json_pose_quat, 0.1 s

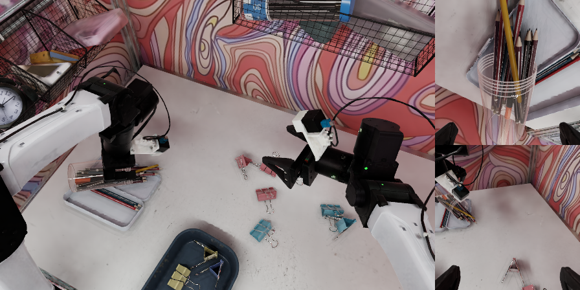R 476 -8 215, 22 92 -32, 97 -24 -2, 94. L 332 347 125, -9 32 -94, -78 -62 -14, 93. Camera 135 -10 722, 48 21 -85, 40 -92 0
{"right": {"position": [0.476, -0.008, 0.215], "rotation": [0.366, -0.643, -0.498, -0.453], "gripper": 0.094}, "left": {"position": [0.332, 0.347, 0.125], "rotation": [0.130, -0.892, 0.418, 0.110], "gripper": 0.093}}

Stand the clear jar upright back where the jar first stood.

{"right": {"rotation": [0.366, -0.643, -0.497, -0.453]}, "left": {"position": [0.327, 0.359, 0.101], "rotation": [0.131, -0.885, 0.433, 0.108]}}
